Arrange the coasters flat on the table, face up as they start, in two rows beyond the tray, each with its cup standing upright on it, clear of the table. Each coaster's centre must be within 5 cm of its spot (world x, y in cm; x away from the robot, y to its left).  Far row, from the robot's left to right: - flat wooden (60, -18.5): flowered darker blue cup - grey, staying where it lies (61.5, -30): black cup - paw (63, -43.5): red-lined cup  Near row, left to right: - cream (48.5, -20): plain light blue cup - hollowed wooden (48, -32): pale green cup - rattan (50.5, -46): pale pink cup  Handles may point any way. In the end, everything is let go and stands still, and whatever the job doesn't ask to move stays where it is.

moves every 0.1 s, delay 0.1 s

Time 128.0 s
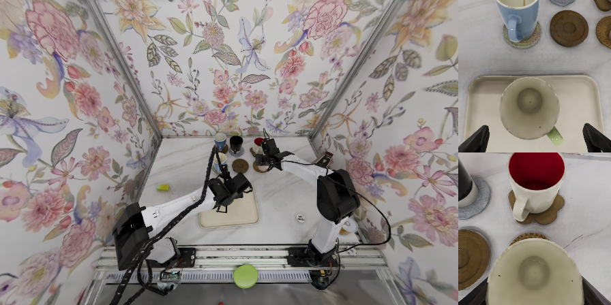C550 R553675382502578563600495503081 L497665330499582557600496508094

R494481518509500504490 L494509505502497507500
R494481517509500504490 L495507504502498505500
R495481514508500504490 L496503504502498503500
R496483511507499503490 L498499502
R497488507505499502490 L500498502
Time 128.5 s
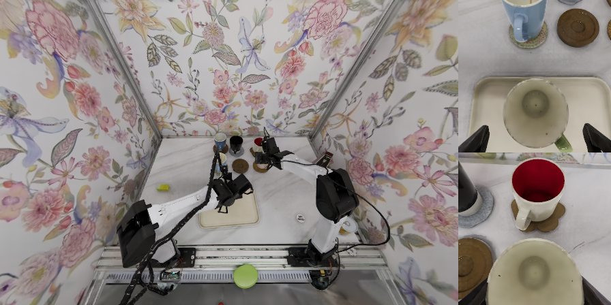C550 R551673386500574567600498503081 L495668331493581558599501510094

R499493503
R500496500
R500497499
R501497498
R501497498
R501497498
R501497498
R501498498
R501498498
R501498498
R501499498
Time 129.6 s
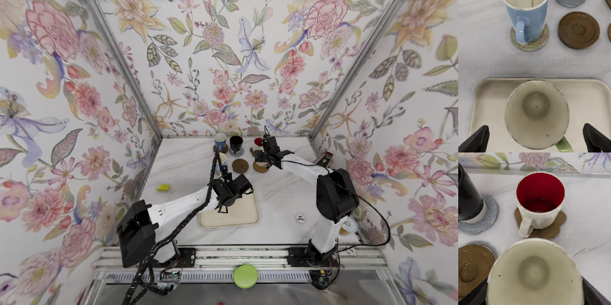C550 R551671388498572569600499503081 L495667331493581559599501511094

hold
R500503498
R500504498
R500504499
R500504499
R500503499
R500503499
R500502499
hold
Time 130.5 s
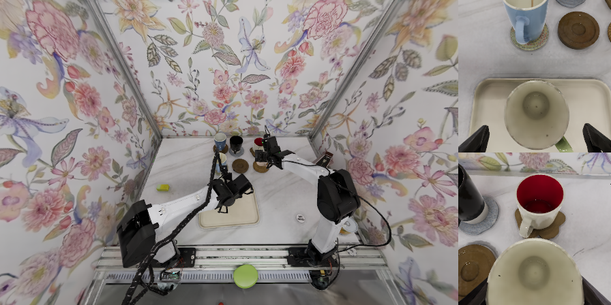C550 R551671387498572569600499503081 L495667331493581559599501511094

hold
R500506499 L500505503
R500509499 L500511506
R500509500 L500511505
R499507502 L498515505
R499505504 L495517505
R498507503 L494518505499501503500
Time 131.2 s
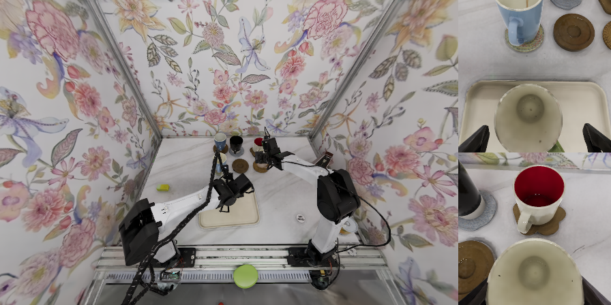C550 R552673386499573568600499503081 L497669333495580560599498511094

R499508503 L494517504499501503500
R499508503 L494514502499501503500
R499508503 L495514502
R499510503 L495515503
R499513503 L495516503
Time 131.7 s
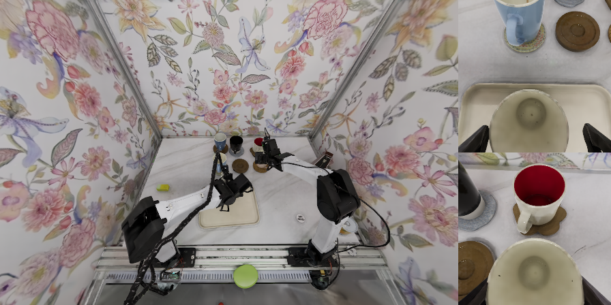C550 R552674386498573569600499503081 L497672335494580560599499511094

R499511503 L495513502
R498509504 L495510500
R498508504 L494508499
R499508504 L494508498
R499508503 L494508498
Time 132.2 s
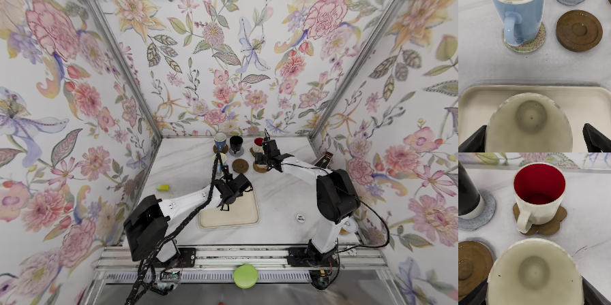C550 R552675386498572569600499503081 L497674336494580560599499511094

R499509503 L494507498
R499509503 L495506498
R499508502 L497503499
R500504501 L498501499
R500504499
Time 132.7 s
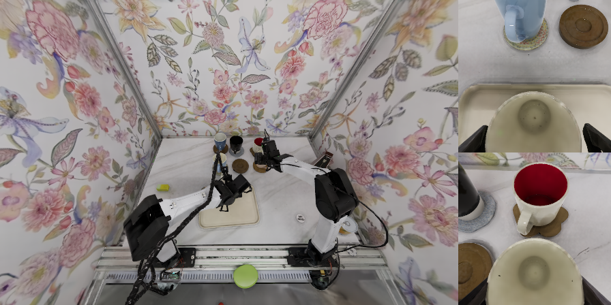C550 R551676387498572570600499503081 L496676335493581559599501510094

R500504499
R500504499
R500504499
R501504499498500499515 L499499500500500500464
R500503499498500499515 L499499500500500500464
R501503498498500499513 L500499500500500499480
R501501497 L500499500500500499480
